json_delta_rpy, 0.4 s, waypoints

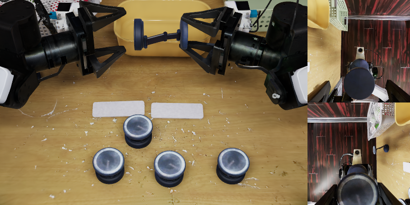R 319 -71 217, 42 91 -1, -1 -1 -100, 61. L 319 55 217, 42 -91 -4, 3 -3 100, 85. Camera -258 -1 726, 63 -1 -78, -1 -100 0

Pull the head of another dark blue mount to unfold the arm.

{"right": {"position": {"x": 9.6, "y": -35.1, "z": -10.0}, "rotation": {"roll": -17.2, "pitch": -0.5, "yaw": 1.8}, "grip": 0.22}, "left": {"position": {"x": -14.7, "y": 25.2, "z": -10.0}, "rotation": {"roll": 13.9, "pitch": 0.6, "yaw": 0.6}, "grip": 1.00}}
